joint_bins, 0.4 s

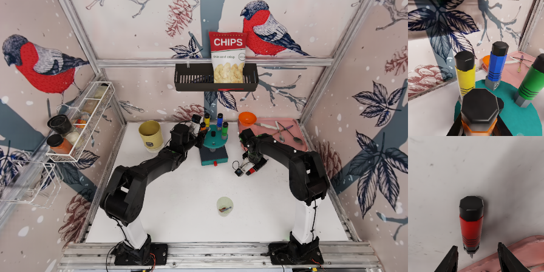R joints 22 114 85 -54 14 -107, 387 -199 51, 18 -20 -96, 80 60 2, 44. L joints -24 99 64 21 10 2, 472 61 221, 80 -54 -26, -55 -83 1, 26. Camera -131 57 885, 65 0 -76, 0 -100 0

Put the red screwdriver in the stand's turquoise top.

128 130 121 138 128 129 135 128 128 128 128 128 128 0
